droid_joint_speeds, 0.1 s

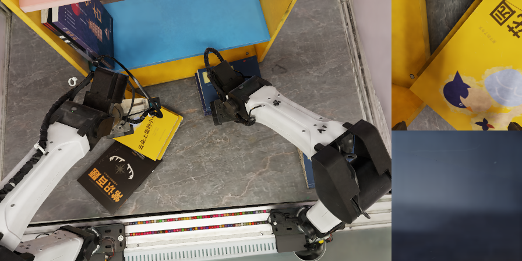R joints 30 112 72 -43 4 22, 328 -128 15, 13 -1 -99, 13 -99 3, 76. L joints -25 94 64 -40 -13 61, 346 184 97, 39 6 -92, -91 -10 -39, 85. Camera 142 -7 756, 18 -1 -98, -9 -100 0

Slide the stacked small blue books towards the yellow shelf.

[0.08, -0.29, -0.29, -0.01, -0.01, 0.10, 0.18, 0.00, 0.00, 0.00, 0.00, 0.00, 0.00, 0.07]
